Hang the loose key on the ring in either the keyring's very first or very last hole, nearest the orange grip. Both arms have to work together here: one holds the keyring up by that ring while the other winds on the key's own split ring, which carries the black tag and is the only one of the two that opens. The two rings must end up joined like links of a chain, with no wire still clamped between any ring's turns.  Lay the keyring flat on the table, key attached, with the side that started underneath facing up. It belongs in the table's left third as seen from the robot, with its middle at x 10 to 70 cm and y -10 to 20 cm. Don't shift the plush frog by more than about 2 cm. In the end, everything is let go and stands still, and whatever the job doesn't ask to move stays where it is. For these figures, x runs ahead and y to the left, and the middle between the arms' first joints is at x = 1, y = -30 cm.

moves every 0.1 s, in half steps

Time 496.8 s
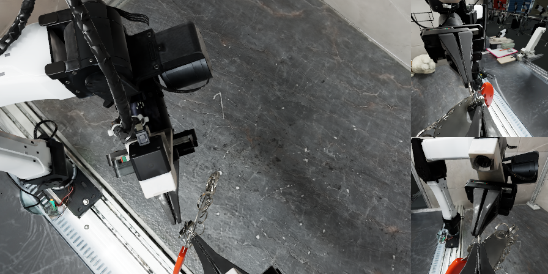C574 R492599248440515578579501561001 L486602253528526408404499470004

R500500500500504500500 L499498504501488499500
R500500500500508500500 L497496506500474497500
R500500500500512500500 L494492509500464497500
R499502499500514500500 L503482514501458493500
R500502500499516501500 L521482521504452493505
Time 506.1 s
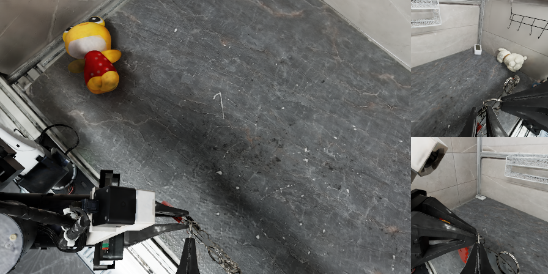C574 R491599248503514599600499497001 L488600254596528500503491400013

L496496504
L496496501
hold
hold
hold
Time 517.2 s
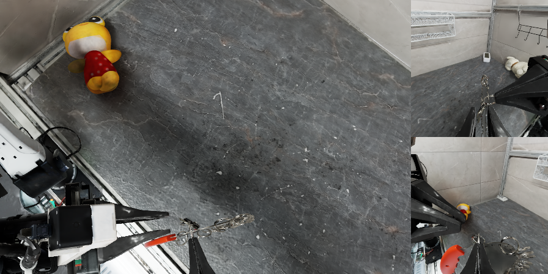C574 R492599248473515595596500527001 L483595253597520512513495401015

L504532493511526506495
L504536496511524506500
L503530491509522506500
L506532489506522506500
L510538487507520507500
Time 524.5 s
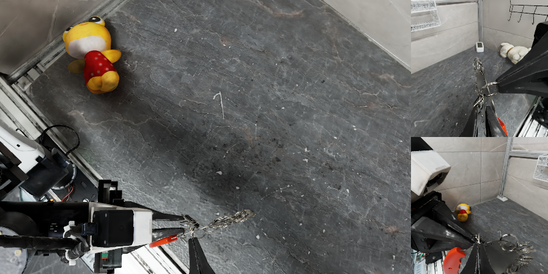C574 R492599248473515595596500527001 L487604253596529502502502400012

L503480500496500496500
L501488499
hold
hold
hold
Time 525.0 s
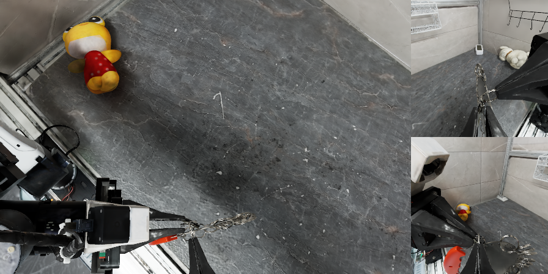C574 R492599248473515595596500527001 L487602253596527501502500400012

hold
hold
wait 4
L500500500500500500495
L500500500500500500495
L500502500500500500495
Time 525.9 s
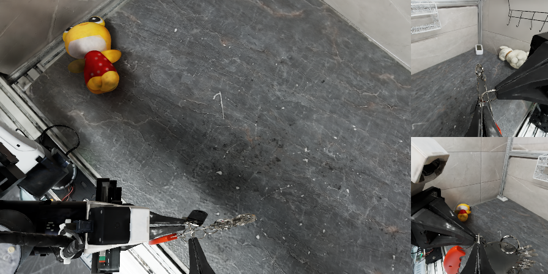C574 R492599248473515595596500527001 L487602253596527501501500400005

L499502501500500500495
L499502501
hold
hold
L500502503500500500507
L500502503
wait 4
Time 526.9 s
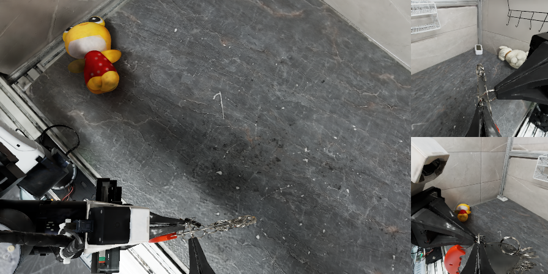C574 R492599248473515595596500527001 L487602253596527501501500400004

hold
L499500501496500499500
L499500501491502494500
L497500500486504492500
L497500500484504490500
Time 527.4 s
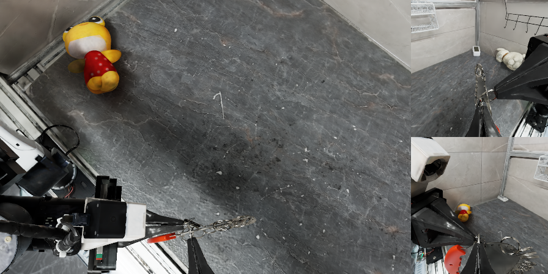C574 R491599248472515595596500528001 L487602252597524497498496400004

L499500501483504489500
L499498501483504489500
L499498501483504489500
L500496503483504489500
L500496503482504487500
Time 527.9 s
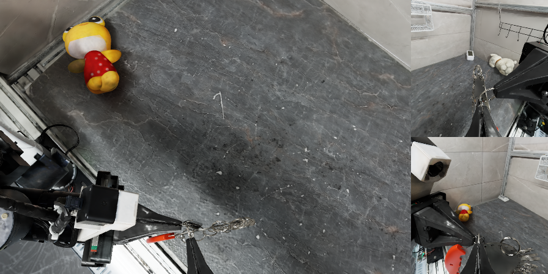C574 R491599248472515595596500528001 L486602252598518492494487401004

L500496503482504487500
L500494503483504486500
L500494503486504486500
L500494503491504486500
L500492506497504483500
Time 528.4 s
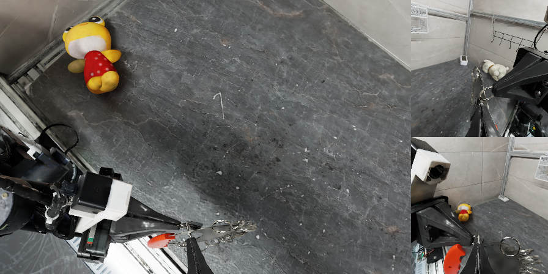C574 R491599248472515595596500528001 L486603252599509485487480403004

L500492506501506482500
L500492506503506480500
L499492507503506480500
L499492507503506480500
L499490507504506479500
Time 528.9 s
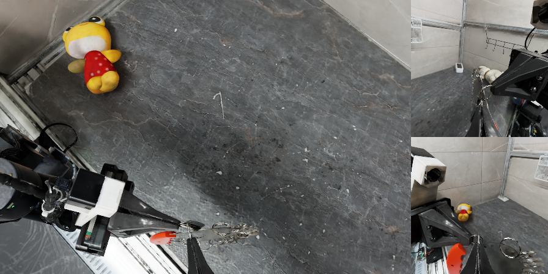C574 R491599248472515595596500528001 L486603253598498479479483404004

L499490507504506479500
L499490507504504479500
L499488507504504479500
L499488507501502484500
L499488507501500490500
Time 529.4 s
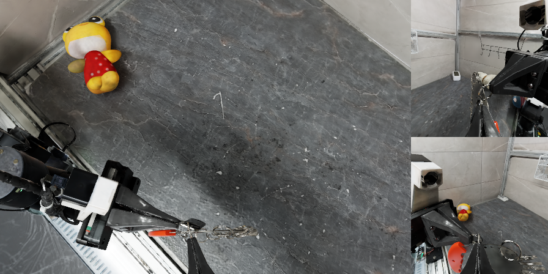C574 R491599248473515595596500528001 L486603253596490474473489404004

L500488506499498493500
L500488506497498494500
L499488504497498494500
L499488504497498494500
L499488504497498494500
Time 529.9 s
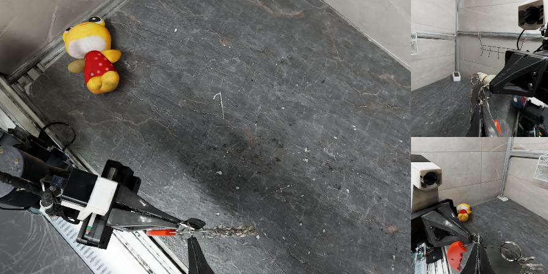C574 R491599248473515595596500528001 L486603253596489474473490404004

L499490504
L499490504
L499490504
L499490504
L499492504
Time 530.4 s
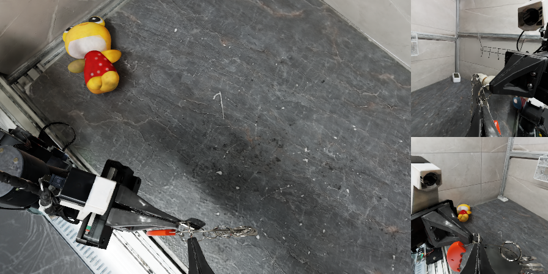C574 R491599248473515595596500528001 L486602253596488474473490404004

L499492504
L499494504
L499494504
L499494504
L499494504
L499494504
L500494503
L500496503
L500496503
R500504500 L500496503
R500504500 L500496503
R500504500 L500496503
R500504500 L500496503
R500504500500500500505 L500494506500500494500
R500504500 L501494507503502491500
R500504500 L500492508504502487500
R500506500 L500492508507502484500
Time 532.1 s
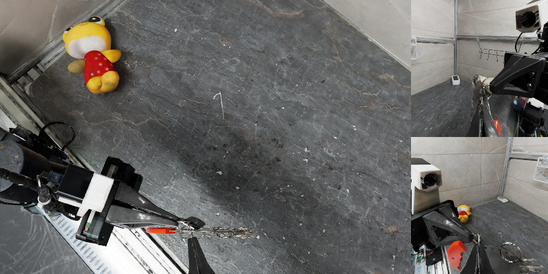C574 R491598248473514595596500527001 L486602254595485472471492405004

R499506499 L500494508506504483500
R499506499 L500494508504506482500
R499506499 L500494506503506480500
R499506499 L499494504501506482500
R499506499 L500496503501506482500
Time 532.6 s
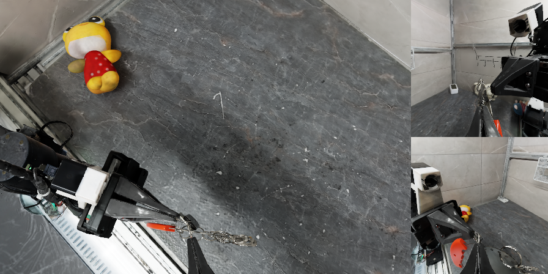C574 R491598248473514595596501528001 L485601255591475468466497406004

R501506499 L501496501501508482500
R503506500 L501498501503508480500
R501506499 L501498501504508482505
R500506500 L501498501504508482500
R499504501 L500506489504514484505
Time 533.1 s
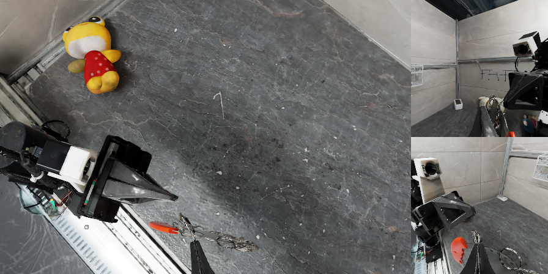C574 R492599247473515595596500527001 L485596260587461471469501405000

R496498507 L503528469510522493500
R494496509 L510546459514526500500
R493494507 L511548458516528501500
R494494506 L510546459514528500500
R496488504 L508548458513528504500
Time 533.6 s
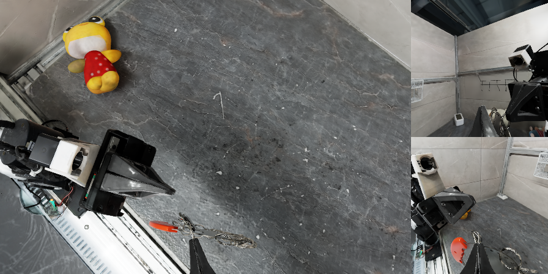C574 R492601248473517595596500527001 L484593262579448469468507406000

R499486501 L508548458511526511500
R497488500 L508548458511524514500
R497490500 L511550460510520518500
R497494500 L515556462510518521500
L517554466510516521500
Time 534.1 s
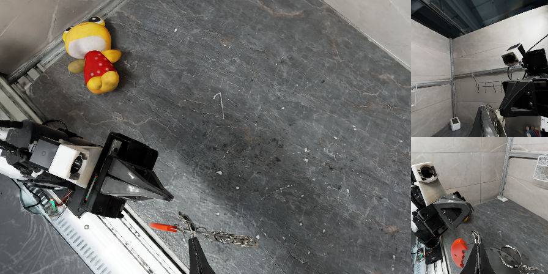C574 R492599248473515595596500527001 L483594259577447464463510408000

L515546473509512520500
L513534482506510514500
L508522489503504511500
L504510496
hold
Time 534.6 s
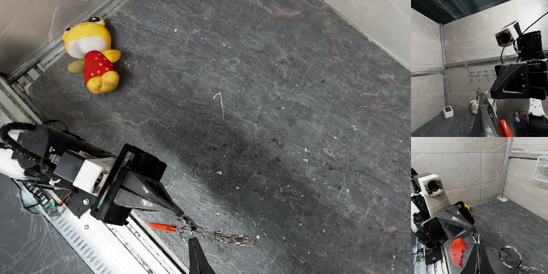C574 R492599248473514595596500527001 L486601256579457457457509410000

L497492506
L497490506
L497490506
L499490504
L499492504
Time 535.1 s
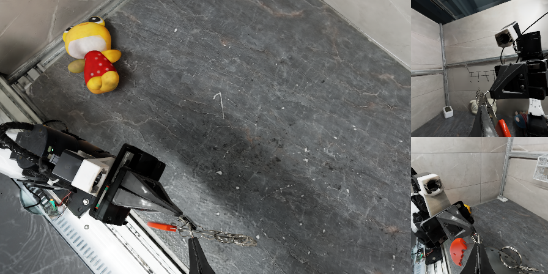C574 R492599248473514595596500527001 L486601256579456457457509410000

L500494503
L500494503
L500494503
L500494503
L499494501
L499494501
L493498504489506503500
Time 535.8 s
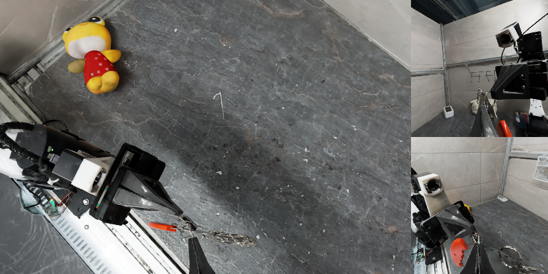C574 R492599248473514595596500527001 L486600256579456458457509410000

L486502509479512507500
L486504506479512507500
L487508504492506520514
L493512499506502531507
L496514499513498541500
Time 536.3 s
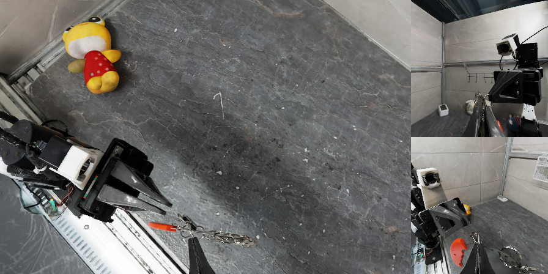C574 R492599248473514595596500527001 L481597258580456459454501411007

L507518496519498549500
L517540494523496559506
L524560493524494566506
L518562493526494565505
L510554493526496562500
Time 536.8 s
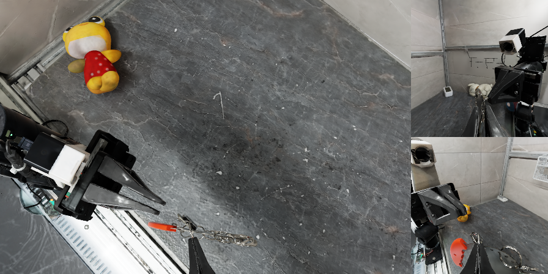C574 R492599248473514595596500527001 L481594257589481458457500410011

L507546496526496559500
L507544496526496559500
L507548496526496559500
L504548496524496558500
L499542499524496555500
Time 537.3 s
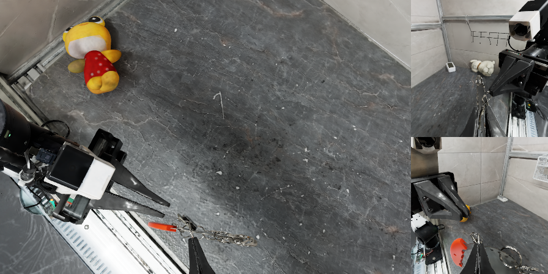C574 R492599248473514595596500527001 L483594257591510460460499408011

L496536499523496554500
L493532501519496541500
L492532503513498527500
L490534504509500517500
L492522503504500510500
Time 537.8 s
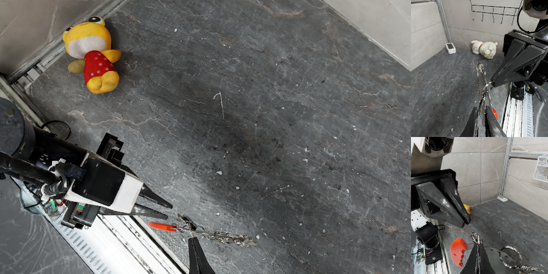C574 R492599248473514595596500527001 L483598256587533464462499408011

L493510501503500506500
L494506500
L497504500
hold
L499496499
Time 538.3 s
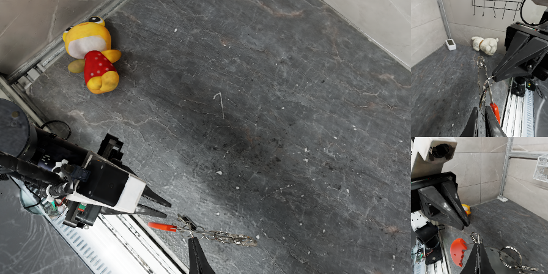C574 R492599248473514595596500527001 L483600257586536465462499407011

L499494499
L500494497
L500494497
L499496499
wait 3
L504502501496500490500
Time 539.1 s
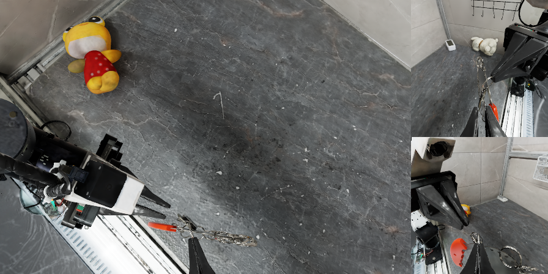C574 R492599248473514595596500527001 L482600257586536464462499408011

L506504503491500480500
L511512503489502472500
L511510503487502468500
L517500497486502466500
L518490490486504463500
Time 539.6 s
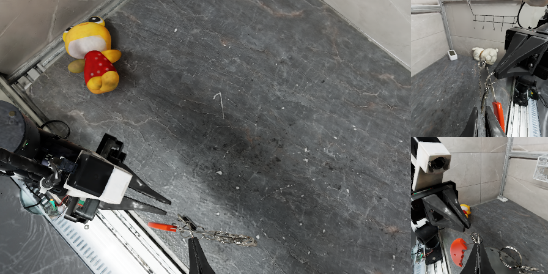C574 R492599248473514595596500527001 L483602257591520463462500407011

L515488487489504472500
L510490487491502483500
L503486489494502489500
L501492490494500494500
L503500494
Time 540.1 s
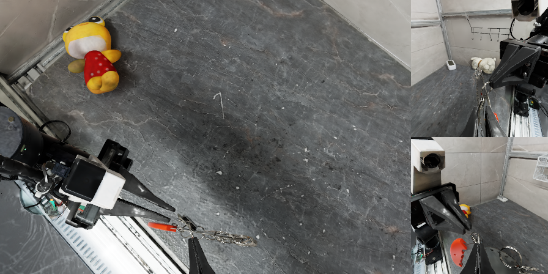C574 R492599248473514595596500527001 L484600255591511461460501408011

L504504496
L508504497
L511506497499498501500
L514508497
L514506497
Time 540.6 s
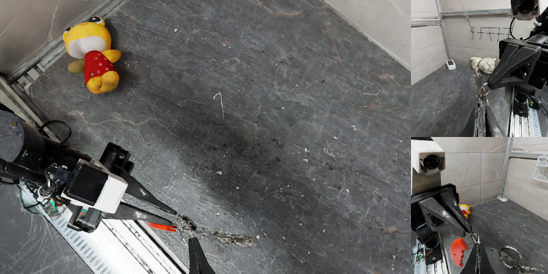C574 R492599248473515595596500527001 L484601255591511461461501408011

L514502497
L514498497
L511494497
L507494499
L506492500
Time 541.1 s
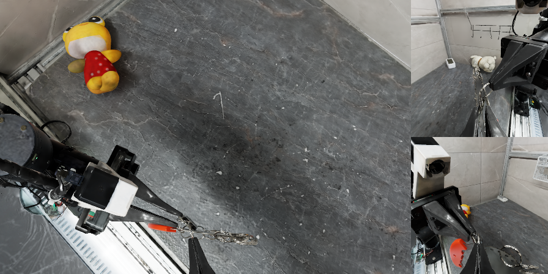C574 R492599248473515595596500527001 L486602254591513461461500408011

L503492500
L503492500
L503494500
hold
hold
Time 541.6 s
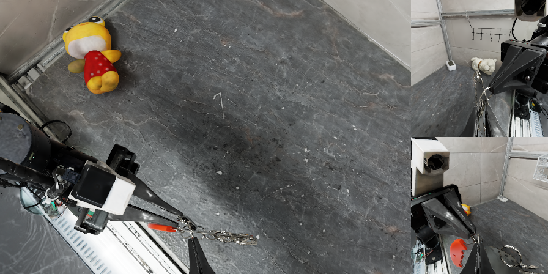C574 R492599248473515595596500527001 L486600254592511462461500408011

hold
L501504499
L500504500
L500504500
L500504500
L500504500
L500504500
hold
L501506499
L501508499
L503510497
L503512497
L503512497
L504514499
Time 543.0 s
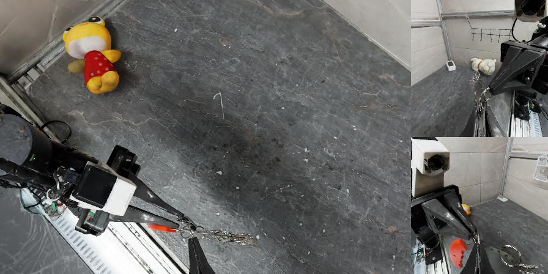C574 R492599248473515595596500527001 L486600254592510461461500408011

L503512500
L503510500
L503510500
L503510500
L501510499
L500506500
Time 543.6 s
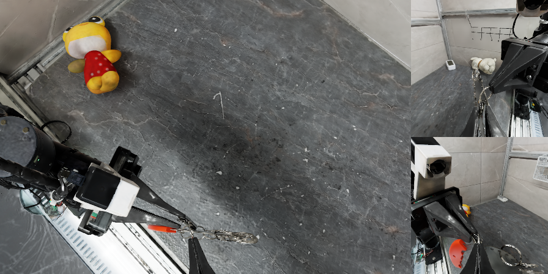C574 R492599248473515595596500527001 L487602254592511461461500408011

hold
hold
hold
L500500500500500500495
L500500500500500500495
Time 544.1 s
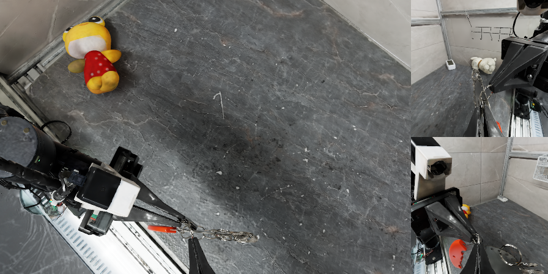C574 R492599248473515595596500527001 L487602254592511461461500408006

L500500500500500500495
L500500500500498500495
hold
hold
L501500501500500500507
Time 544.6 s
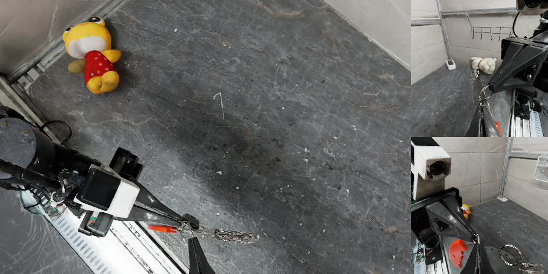C574 R492599248473515595596500527001 L487602254592511462461500408005

hold
hold
hold
hold
L500496500501500504514
L499496499501500507505
